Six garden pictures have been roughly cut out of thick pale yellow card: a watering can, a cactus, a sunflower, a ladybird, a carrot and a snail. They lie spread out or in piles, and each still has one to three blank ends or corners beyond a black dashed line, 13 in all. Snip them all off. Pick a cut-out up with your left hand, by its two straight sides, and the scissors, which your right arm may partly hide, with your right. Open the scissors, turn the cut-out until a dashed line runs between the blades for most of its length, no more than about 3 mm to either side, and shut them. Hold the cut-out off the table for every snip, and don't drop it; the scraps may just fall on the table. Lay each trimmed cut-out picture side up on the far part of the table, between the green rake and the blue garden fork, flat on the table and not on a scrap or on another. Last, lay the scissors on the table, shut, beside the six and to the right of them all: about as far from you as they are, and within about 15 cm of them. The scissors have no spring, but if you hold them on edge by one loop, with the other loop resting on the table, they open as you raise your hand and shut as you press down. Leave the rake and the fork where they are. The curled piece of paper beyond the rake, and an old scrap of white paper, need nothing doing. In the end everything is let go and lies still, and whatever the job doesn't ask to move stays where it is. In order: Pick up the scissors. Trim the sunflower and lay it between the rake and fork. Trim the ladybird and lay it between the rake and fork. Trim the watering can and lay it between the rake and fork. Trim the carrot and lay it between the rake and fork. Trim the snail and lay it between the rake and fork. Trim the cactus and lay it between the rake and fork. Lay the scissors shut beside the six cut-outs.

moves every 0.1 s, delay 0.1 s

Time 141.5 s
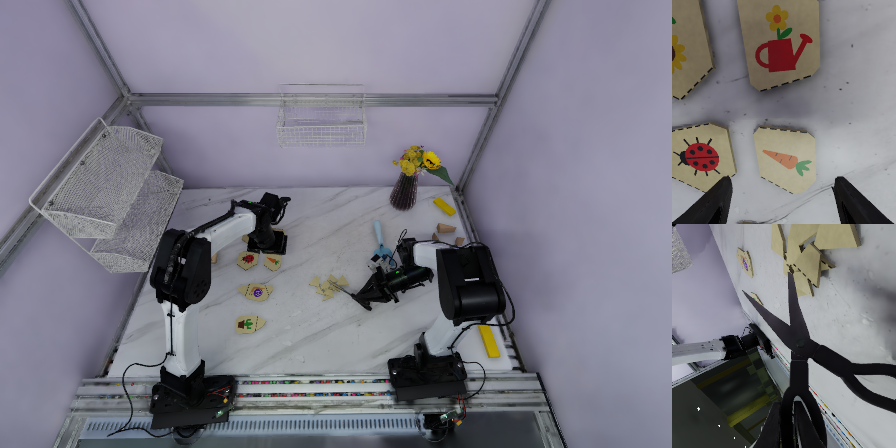C551 R516704349414546476550585484008 L447717390499598518600502491071

L497487484504530496500
L497487487505530495500
L498485489506530494500
L498485489507530494500
L499485489507530494500
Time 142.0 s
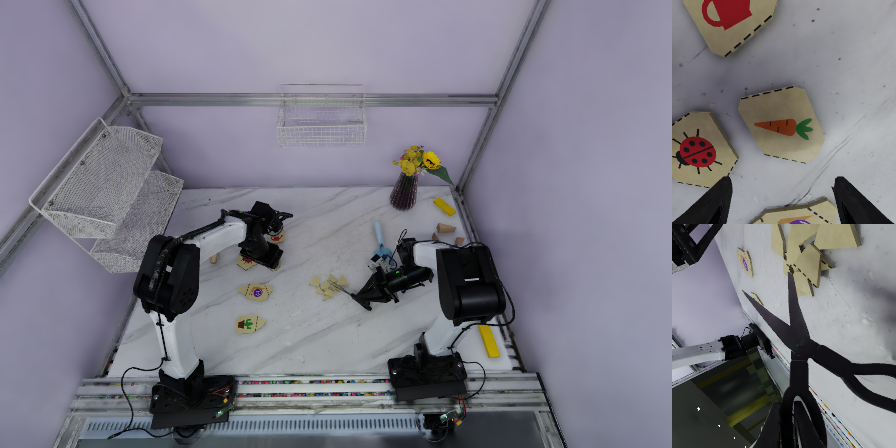C551 R516704349414546476550585484008 L444719382506599515591501458071

L499486488506530493500
L500486488506530493500
L499487487506531493500
L500487486506531493500
L500487485506531493500
